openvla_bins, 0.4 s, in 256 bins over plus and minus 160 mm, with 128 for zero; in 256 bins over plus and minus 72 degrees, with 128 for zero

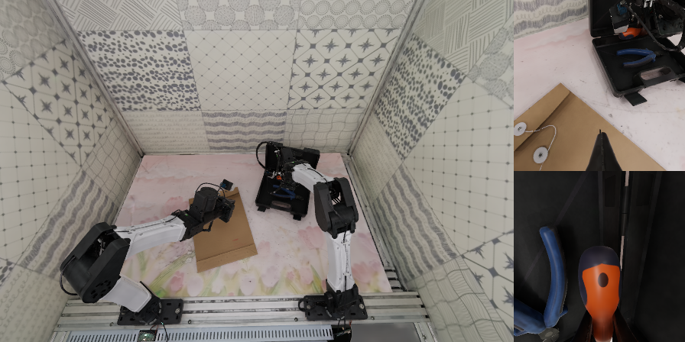R 156 43 1017, 15 19 97, 26 -95 14, 19. L -99 127 862, 49 -15 86, 82 41 -40, 0. Camera 874, 0 -64 -77

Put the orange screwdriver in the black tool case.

124 143 143 126 127 129 0 128 128 128 128 128 128 0
